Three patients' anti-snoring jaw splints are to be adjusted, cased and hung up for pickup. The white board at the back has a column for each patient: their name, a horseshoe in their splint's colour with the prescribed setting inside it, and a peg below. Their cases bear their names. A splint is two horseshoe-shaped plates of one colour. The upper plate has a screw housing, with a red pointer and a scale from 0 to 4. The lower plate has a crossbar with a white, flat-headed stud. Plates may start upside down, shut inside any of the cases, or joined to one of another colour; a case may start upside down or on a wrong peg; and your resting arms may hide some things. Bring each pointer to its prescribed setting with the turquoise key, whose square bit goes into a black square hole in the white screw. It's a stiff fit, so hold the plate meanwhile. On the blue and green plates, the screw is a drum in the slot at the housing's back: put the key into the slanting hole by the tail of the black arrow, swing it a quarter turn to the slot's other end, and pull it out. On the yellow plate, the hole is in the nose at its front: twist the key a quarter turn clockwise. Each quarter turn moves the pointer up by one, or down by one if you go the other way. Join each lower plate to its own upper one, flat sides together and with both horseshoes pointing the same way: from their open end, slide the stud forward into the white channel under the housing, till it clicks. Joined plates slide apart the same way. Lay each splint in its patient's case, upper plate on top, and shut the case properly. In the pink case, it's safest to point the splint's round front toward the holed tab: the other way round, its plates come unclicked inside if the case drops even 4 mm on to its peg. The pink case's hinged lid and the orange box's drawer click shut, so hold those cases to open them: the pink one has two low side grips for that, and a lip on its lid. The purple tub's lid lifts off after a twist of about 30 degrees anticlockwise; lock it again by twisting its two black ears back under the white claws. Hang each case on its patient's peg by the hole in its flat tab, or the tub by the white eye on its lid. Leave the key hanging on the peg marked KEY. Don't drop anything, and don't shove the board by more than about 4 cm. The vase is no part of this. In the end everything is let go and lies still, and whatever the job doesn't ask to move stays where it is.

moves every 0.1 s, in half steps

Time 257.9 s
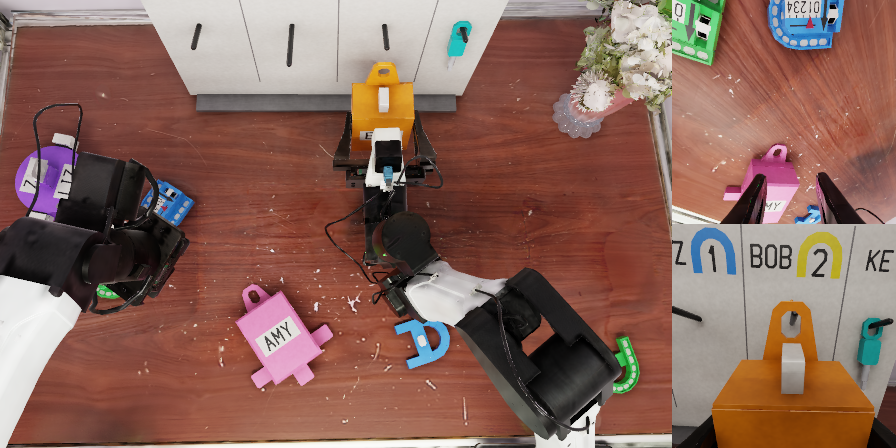C576 R518670331497487599600497502082 L448682281517597519551475582035

R500474523
R499492520
R497498518
R499500520
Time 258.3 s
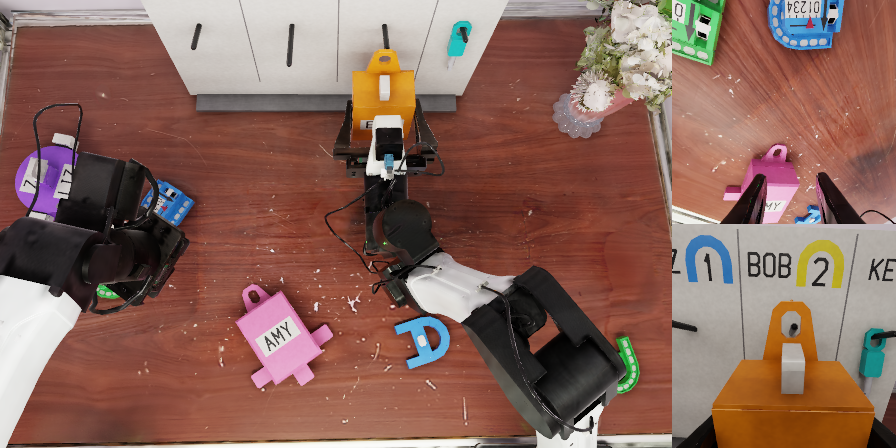C576 R517668333497486599600497502082 L448682281517597519551475582035

R499504518
R500510516
R498518516
R498522514
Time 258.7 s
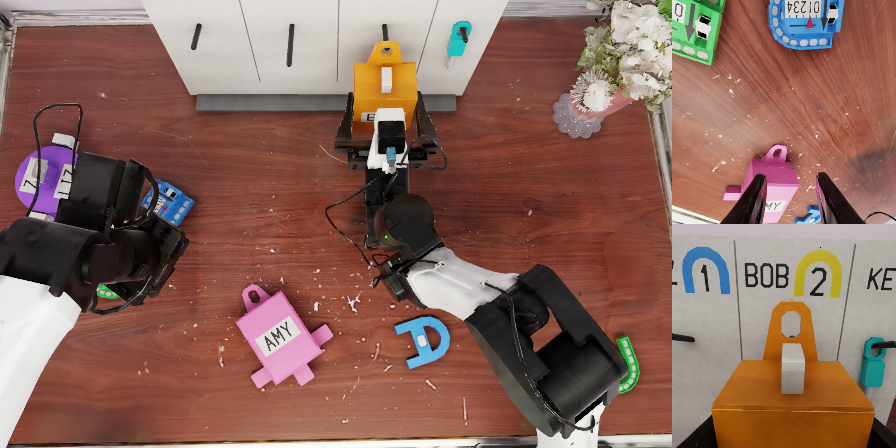C576 R518666335497485599600498502082 L448682281517597519551475582035

R497524512
R498526510
R498526510
R498526508
R498524508
